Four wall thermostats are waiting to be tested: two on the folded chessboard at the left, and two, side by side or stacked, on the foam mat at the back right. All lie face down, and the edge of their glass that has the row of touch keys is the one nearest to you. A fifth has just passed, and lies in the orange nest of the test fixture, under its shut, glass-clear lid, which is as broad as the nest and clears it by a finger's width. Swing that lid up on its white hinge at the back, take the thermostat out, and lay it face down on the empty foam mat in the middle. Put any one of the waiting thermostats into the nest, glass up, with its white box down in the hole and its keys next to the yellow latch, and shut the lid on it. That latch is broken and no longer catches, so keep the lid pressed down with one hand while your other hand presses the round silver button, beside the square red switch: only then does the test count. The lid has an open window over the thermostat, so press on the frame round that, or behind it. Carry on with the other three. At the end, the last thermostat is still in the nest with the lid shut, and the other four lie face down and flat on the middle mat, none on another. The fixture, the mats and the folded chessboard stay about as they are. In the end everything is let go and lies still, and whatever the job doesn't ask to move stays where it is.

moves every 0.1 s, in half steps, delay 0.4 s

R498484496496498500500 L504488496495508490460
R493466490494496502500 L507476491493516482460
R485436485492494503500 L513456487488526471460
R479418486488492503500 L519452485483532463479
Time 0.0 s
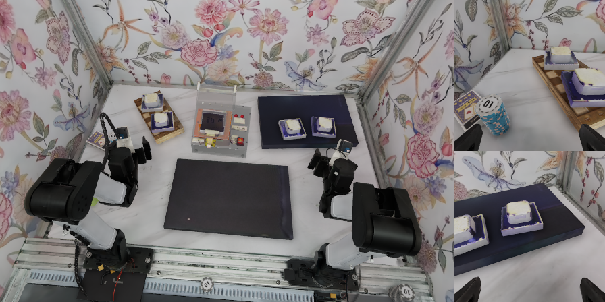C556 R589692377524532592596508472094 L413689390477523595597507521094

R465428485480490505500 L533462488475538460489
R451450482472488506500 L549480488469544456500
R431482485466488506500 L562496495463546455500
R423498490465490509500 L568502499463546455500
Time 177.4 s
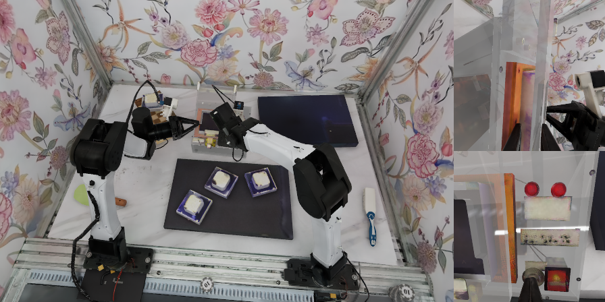C556 R504686392497579562599510491000 L472683403594506533518409464026

R572464491518496503500 L510410477469500486500
R561466487516496503500 L513410479475502486500
R534458498514494505540 L513392485475502484506
R504452506515494507540 L516378493475504482506
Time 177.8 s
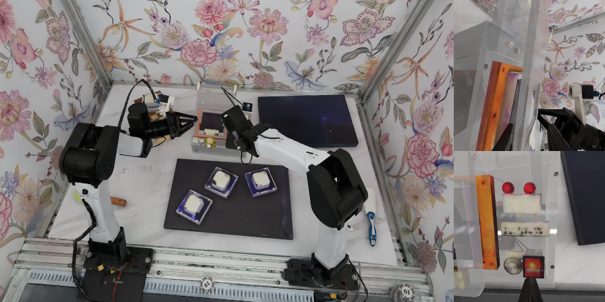C556 R515686388499577564599509491000 L471676402593509536517403481034

R494456502511494507540 L516384495481504483500
R500458498509494511540 L516374503481504483500
R504456494507494516540 L515374507477504482500
R506456494507496516528 L515386507479504484500
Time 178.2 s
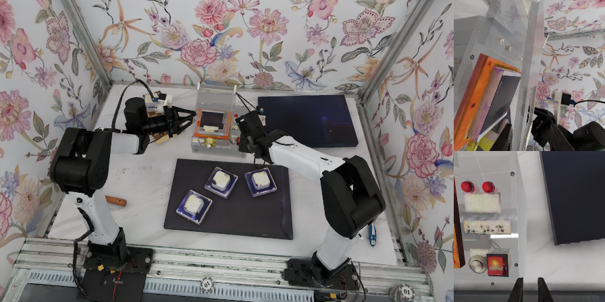C556 R521686387499575566599509491039 L471670402592511537513401497039

R508450495508496522512 L513384513479502484500
R508448493508496527505 L514380521477502484500
R508450493506496528500 L513386519485502485500
R506446494506496530500 L514392531483502483500
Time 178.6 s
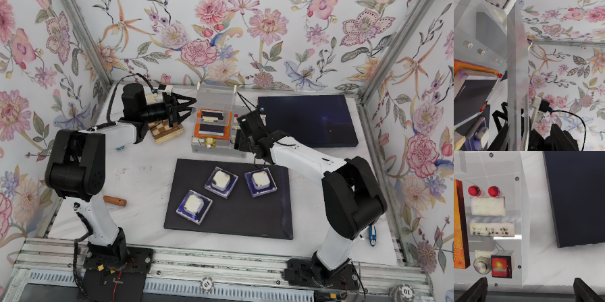C556 R521685387496574567599512492091 L473657406593510536506401514040

R502444494506494534500 L515414539473502484500
R499450492506496530500 L514436533475502486500
R501448492506496532500 L512446531475502486500
R497444492507496536500 L510454531473502488500
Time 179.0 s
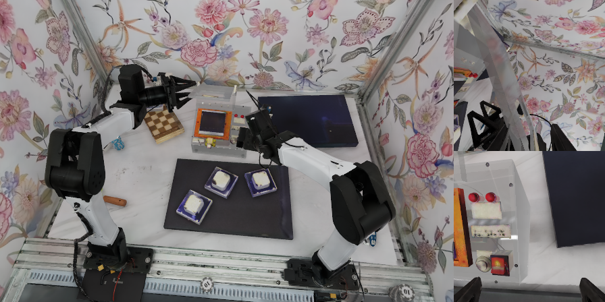C556 R523683387490573567598520493093 L473645411593509537500403523040

R499440492507496540500 L494458525489502493500
R499434492507496542500 L477468512504504498500
R493432492507494544500 L450478500523506506510
R489434491507494544500 L424478502539506511510
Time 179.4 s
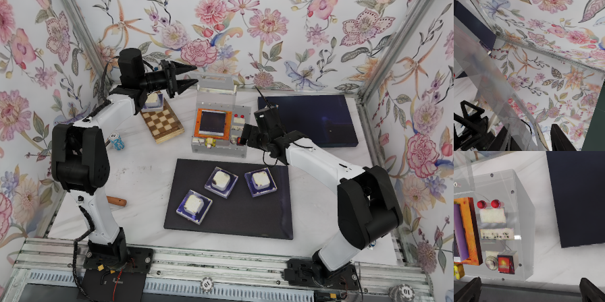C556 R524680387481572567595531493093 L475638419593508536494407535040

R487434491507492542500 L432496481542506525540
R485434491507492542500 L457516457537506537540
R481432491509494541500 L483530433531506546528
R481432491509494543500 L492522416532506550508
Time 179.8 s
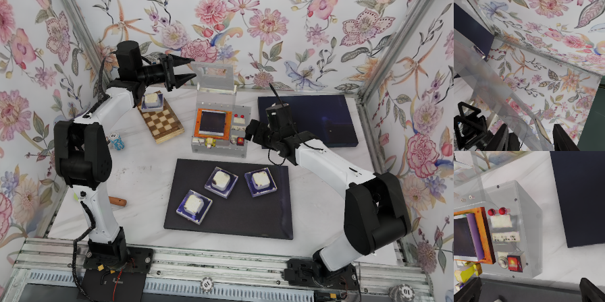C556 R526676387470568567588546492093 L469636422592508537496405531049

R477432492509494543500 L488520413532502552500
R479430493509494543500 L486528417532500554500
R477428494509494543500 L490542423528498554500
R475428494509494543500 L495550426526498554500
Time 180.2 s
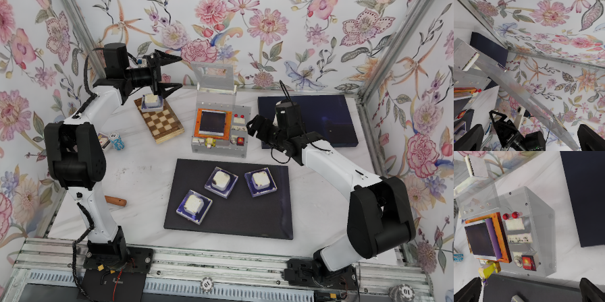C556 R525673387459562567579560493093 L461642419589520540514403518093

R475428494509494543500 L505550433526498554500
R475428494511494541500 L510544439528496554500
R475430494511494541500 L522538450530496554500
R475430494511494541500 L529534460532494554500
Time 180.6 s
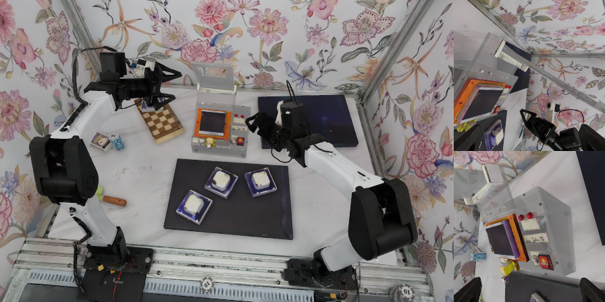C556 R522669388448553567566574492093 L459650407580540545542410505093

R473430494511494543500 L538528475532492552500
R476432496511494543500 L541524485534490552500
R476434496511494541500 L544516499536490552500
R474438496509492541500 L542510505536488550500
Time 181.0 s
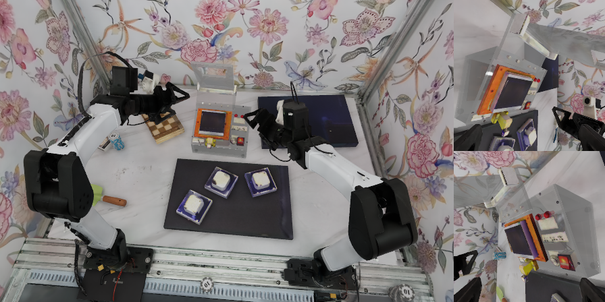C556 R519666389441545567555583493093 L464659399569554549563422498093

R474442498509492541500 L541510515536486550500
R472448496507492540500 L540518521534486550500
R472448496507492540500 L535528534532484550500
R473446494509492537500 L529522540531486546500
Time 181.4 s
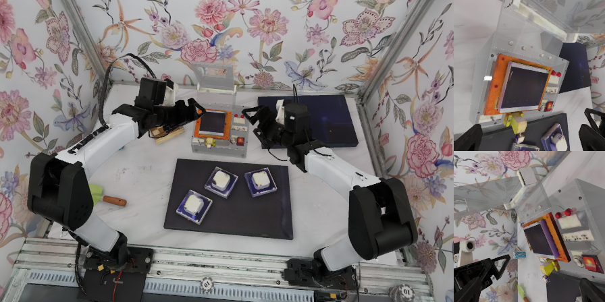C556 R516661389434532568539592494093 L474665395553564556581442489093

R479448493510494531500 L515498539530488532500
R479452489510492527500 L509486539528488526500
R479454487508492523500 L505482540526490522500
R479456486508492522500 L511484537524492520500
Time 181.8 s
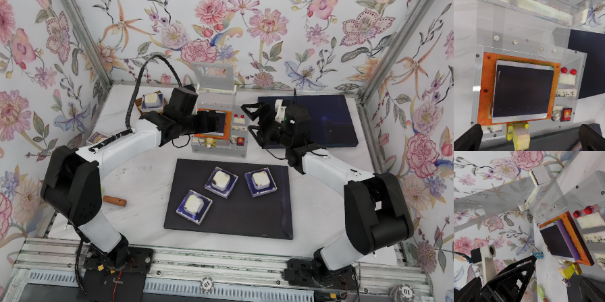C556 R513659391430521568523597494093 L483674396534569564594468485093

R481462485507492520500 L512490529519494517500
R483466485507492516500 L512490521517496513500
R483468485507492514500 L508484523517496511500
R483468485507492514500 L508482523517496509500
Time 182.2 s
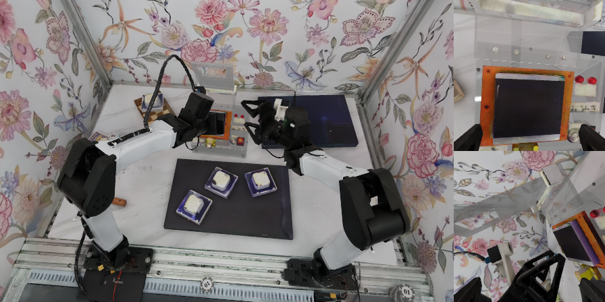C556 R512656392428513569513599495093 L484677401521567572598483487093

R483468485507492514500 L508482523515498509500
R485472485507492512500 L510484521515498509500
R487474485507492510500 L507482516512498505500
R489474483506492506500 L509480511510498501500
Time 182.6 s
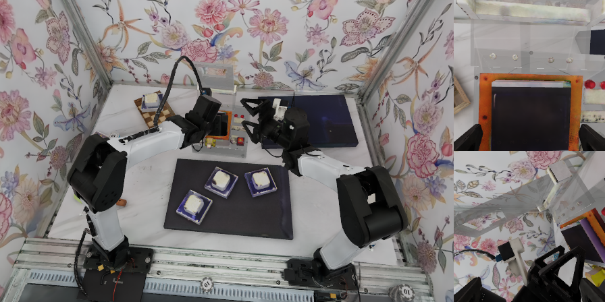C556 R510655392428508568507600496093 L485679404514565575599493487093

R489476483506492506500 L509476507508500497500
R491478483506492504500 L509476507508500495500
R491478483506494504500 L508478505508500495500
R491480485504494502500 L508480505508500495500
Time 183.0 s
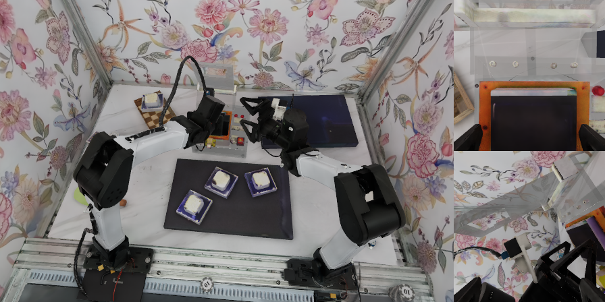C556 R510654393427505568503600496093 L485680405510564576599499488093

R495480488504496502500 L506482504506500496500
R499480492 L506484502
R502482496 L504488502
R502486498 L502490500
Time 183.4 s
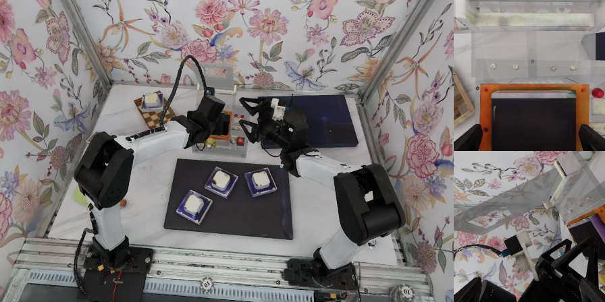C556 R509654391426504567503600497093 L485679406511562577599499488093

R502494500 L500492500
L498496498
L498496498
L498496498
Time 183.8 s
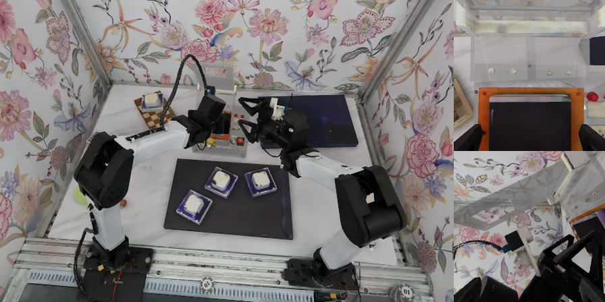C556 R508652390425503566502600498093 L486678406511561578599498487093

L498496498
L498496498
L498496498
L500496498
L498496498
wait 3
L500506500
L500506500
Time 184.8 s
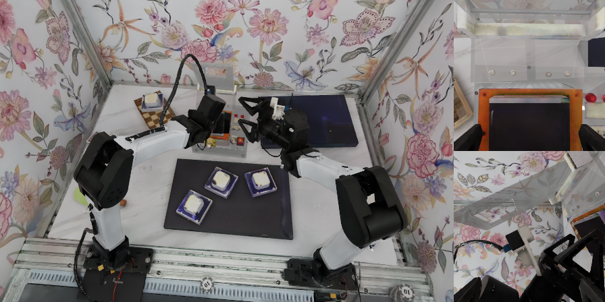C556 R508651390425502566502600498093 L486677406512561579599497487093

L500506498
L500506498
L498516500496500502500
L498524500
L498528500494500504500
L500532498494500504500
L500538498492500507500
L500538498492500507500
L498540498492500507500
L498540500492500507500
L498542500492500507500
L498542498492500507500
L498540498492500507500
L498544498492500507500
L498548498490500507500
L498544498492500507500
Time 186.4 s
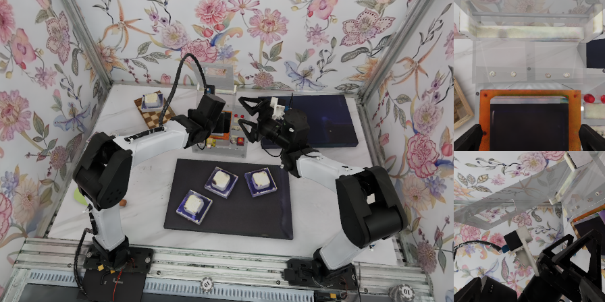C556 R508651390425502566502600498093 L486677406512560579599497487093

L498536498492500505500
L500530498494500504500
L500528498494500504500
L500528498494500504500
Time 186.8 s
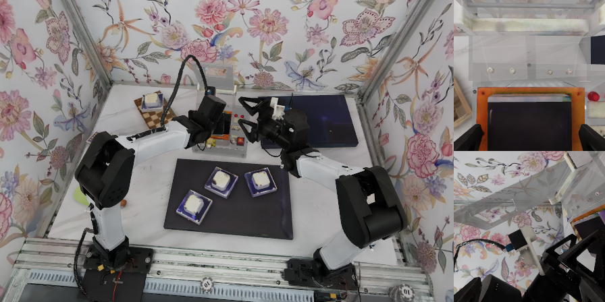C556 R508651390425502566502600498093 L486680406511562578599499487093

L498524498
L498524498
L498520498
L498514498
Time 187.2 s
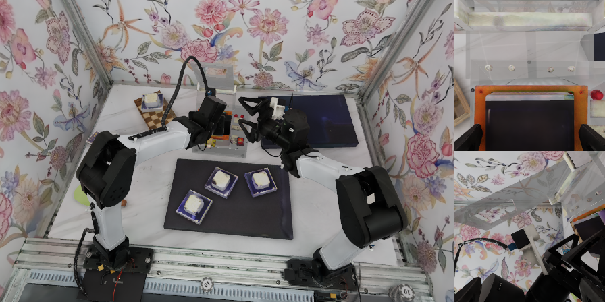C556 R508651390425503566502600498093 L486681406511562577599499487093

L498506498
hold
hold
hold
